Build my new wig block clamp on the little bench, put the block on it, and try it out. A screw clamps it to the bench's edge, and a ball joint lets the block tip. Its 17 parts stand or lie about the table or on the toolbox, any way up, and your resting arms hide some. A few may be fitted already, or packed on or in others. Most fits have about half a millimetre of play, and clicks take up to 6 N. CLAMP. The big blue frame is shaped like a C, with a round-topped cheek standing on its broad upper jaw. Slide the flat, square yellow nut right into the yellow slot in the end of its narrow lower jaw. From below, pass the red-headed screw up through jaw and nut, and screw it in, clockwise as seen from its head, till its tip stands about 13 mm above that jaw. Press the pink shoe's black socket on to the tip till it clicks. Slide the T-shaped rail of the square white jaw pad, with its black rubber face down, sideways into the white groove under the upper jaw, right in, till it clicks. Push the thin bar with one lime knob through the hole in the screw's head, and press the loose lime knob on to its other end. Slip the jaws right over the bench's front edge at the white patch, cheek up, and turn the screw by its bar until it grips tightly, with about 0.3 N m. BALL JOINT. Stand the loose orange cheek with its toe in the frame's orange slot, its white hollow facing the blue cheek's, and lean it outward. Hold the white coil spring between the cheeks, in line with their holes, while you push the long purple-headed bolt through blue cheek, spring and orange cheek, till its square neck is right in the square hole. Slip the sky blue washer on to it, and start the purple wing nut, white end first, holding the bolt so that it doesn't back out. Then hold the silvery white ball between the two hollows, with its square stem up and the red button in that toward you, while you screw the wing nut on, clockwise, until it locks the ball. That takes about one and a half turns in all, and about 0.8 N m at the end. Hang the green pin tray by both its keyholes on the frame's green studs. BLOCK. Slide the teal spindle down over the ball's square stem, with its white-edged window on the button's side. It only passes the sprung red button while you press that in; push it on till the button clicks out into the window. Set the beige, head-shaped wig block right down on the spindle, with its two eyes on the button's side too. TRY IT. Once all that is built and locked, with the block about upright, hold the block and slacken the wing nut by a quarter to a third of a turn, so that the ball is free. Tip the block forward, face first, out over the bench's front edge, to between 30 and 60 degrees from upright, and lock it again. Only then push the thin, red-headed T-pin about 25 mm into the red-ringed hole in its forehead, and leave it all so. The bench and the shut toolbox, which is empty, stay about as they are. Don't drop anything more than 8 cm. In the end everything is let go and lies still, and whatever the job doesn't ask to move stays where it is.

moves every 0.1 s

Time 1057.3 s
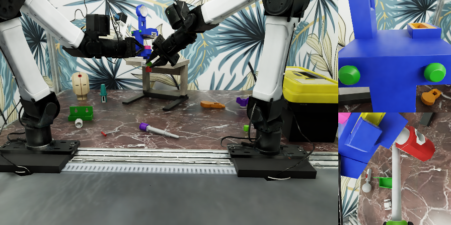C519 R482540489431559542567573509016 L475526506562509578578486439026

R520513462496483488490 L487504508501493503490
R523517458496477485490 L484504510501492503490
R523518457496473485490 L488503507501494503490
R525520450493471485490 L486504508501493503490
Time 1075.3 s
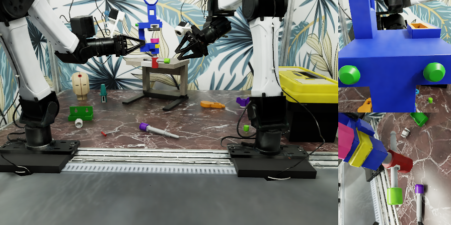C519 R506531483417551476525572564033 L480519484598492520520499402026

R511508494502501492507
R521517487503502485507
R521517488504502484500
R527518487505503481500
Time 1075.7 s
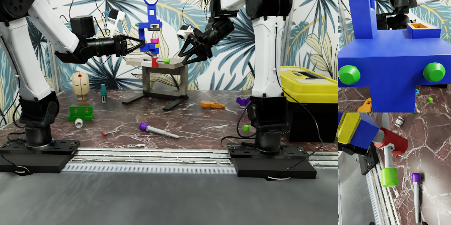C519 R510534479422557476532570564039 L480519484598492520520499402026

R531522486506503478500
R528522488504503480500
R531523488505504478500
R534524487505504477500
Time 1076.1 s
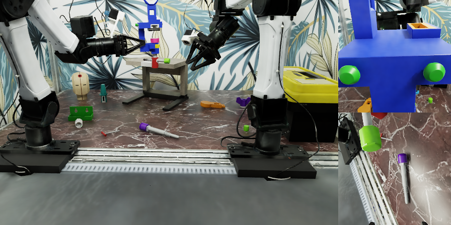C519 R516539474430569480543563564039 L480519484598492520520499402026

R530521490504504480500
R533520490505504479500
R535522489505505478500
R532521490504504480500
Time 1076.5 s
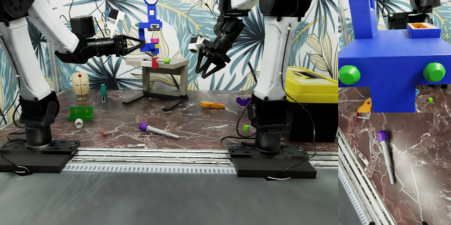C519 R525546468444581484557552563039 L480519484598492520520499402026

R534520490504505479500
R537521490505506478500
R533519491504505480500
R536518490505506479500
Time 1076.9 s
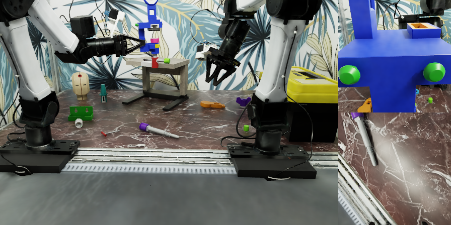C519 R533551463456589487567542562039 L480519484598492520520499402026

R539519491506506477500
R535518492504505480500
R538517491505506479500
R540518491506507477500
